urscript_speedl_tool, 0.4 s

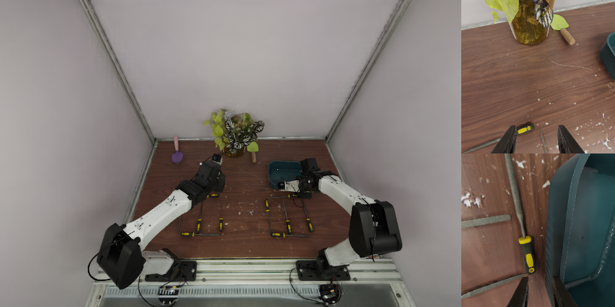R 311 826 457, -6 95 32, 8 -31 95, 25. L -69 706 461, 22 68 70, 95 0 -30, 40. Camera 897, -1 76 65, 100 2 0

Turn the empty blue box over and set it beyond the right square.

speedl(in_tool([-0.027, 0.050, -0.050, 0.13, 0.02, 0.70]), a=5) # right
rq_move(186) # right
speedl(in_tool([0.018, 0.094, 0.044, -0.06, -0.03, -0.08]), a=5) # left
rq_move(146) # left
